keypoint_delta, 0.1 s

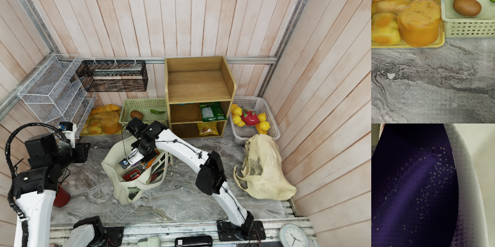R -208 713 391, -42 91 2, -68 -34 65, 31. L -406 585 376, -3 58 81, 100 0 4, 40. Camera 879, 0 77 64, 100 0 0

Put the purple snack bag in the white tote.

R488538507493496495498500489 L500500500500500500500500500
